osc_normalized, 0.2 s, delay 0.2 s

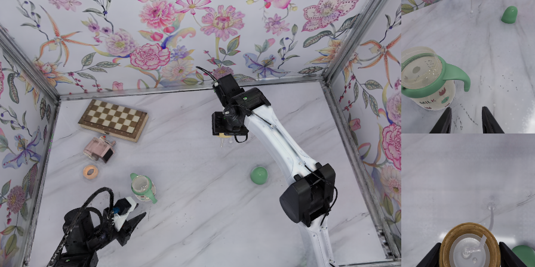R 464 -91 144, 24 14 -96, -1 -99 -15, 60. L 239 194 91, 57 -67 -47, -77 -64 -1, 32. Camera 50 2 902, 47 -2 -88, -8 -100 -2

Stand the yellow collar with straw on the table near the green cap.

[0.018, -0.007, -0.009, -0.012, 0.002, 0.007, -0.17, 0.000, 0.000, 0.002, 0.000, 0.000, 0.000, 0.34]
